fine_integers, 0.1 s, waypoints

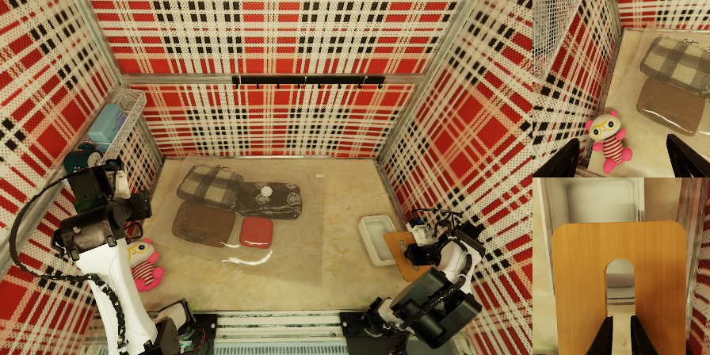R 194 -461 111, 34 5 -94, 7 -100 -3, 15. L 239 411 379, 66 28 -70, 25 -96 -14, 77. Camera -107 53 912, 63 -2 -78, -1 -100 1
19353,-46088,11148,-30533,-1000,-5331,1515,23902,41122,37901,-26906,-2698,-10807,7679

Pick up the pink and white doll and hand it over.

21534,-46783,11734,-30451,-1626,-6780,2396,23459,41453,35483,-26061,-4070,-9602,7780
